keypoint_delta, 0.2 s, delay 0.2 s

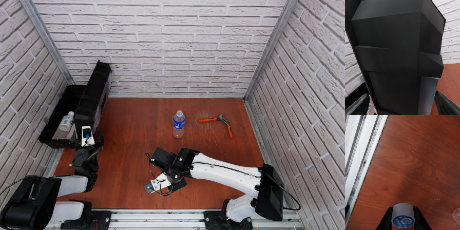R 1 758 253, -17 98 8, -45 -15 88, 29. L -394 702 465, -37 -7 93, 89 27 37, 91. Camera 893, 1 78 63, 100 -2 0

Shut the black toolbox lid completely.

R521450511464493528476488505 L497493514506494502497496499
